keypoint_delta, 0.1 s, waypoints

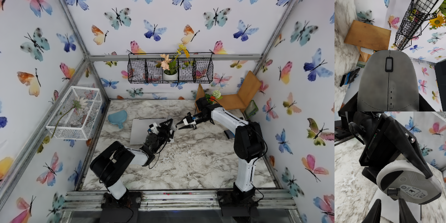R 73 693 467, -91 37 -20, -35 -40 84, 25. L 27 681 473, 58 -5 81, -23 -97 11, 62. Camera 884, 0 77 64, 100 0 0

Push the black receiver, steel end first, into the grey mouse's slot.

R503499503495487498498491491 L501500499500510500496490503
